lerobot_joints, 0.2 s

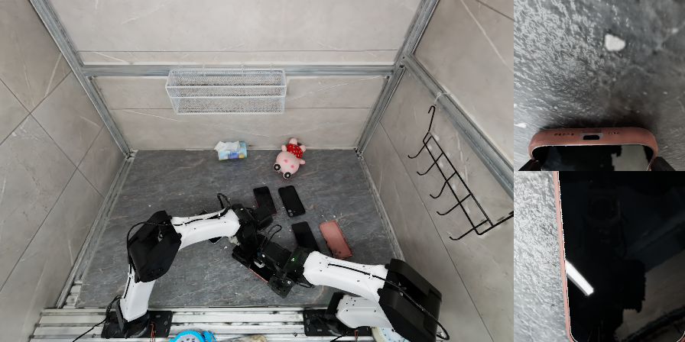R joints 57 72 33 -42 1 4, 115 -136 24, 9 13 -99, 79 -61 -1, 0. L joints -56 119 87 -54 13 -108, 199 -50 26, -15 -17 -97, 79 -61 -2, 72. Camera -117 -57 888, 64 -1 -77, -1 -100 0
{"right_j1.pos": 56.9, "right_j2.pos": 71.6, "right_j3.pos": 33.0, "right_j4.pos": -42.3, "right_j5.pos": 0.7, "right_j6.pos": 3.8, "right_grip.pos": 0, "left_j1.pos": -55.9, "left_j2.pos": 119.1, "left_j3.pos": 86.7, "left_j4.pos": -53.7, "left_j5.pos": 12.9, "left_j6.pos": -108.2, "left_grip.pos": 79}

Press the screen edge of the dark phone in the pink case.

{"right_j1.pos": 57.1, "right_j2.pos": 72.9, "right_j3.pos": 31.3, "right_j4.pos": -42.3, "right_j5.pos": 1.4, "right_j6.pos": 4.4, "right_grip.pos": 0, "left_j1.pos": -55.9, "left_j2.pos": 118.5, "left_j3.pos": 87.4, "left_j4.pos": -55.7, "left_j5.pos": 12.9, "left_j6.pos": -108.2, "left_grip.pos": 78}
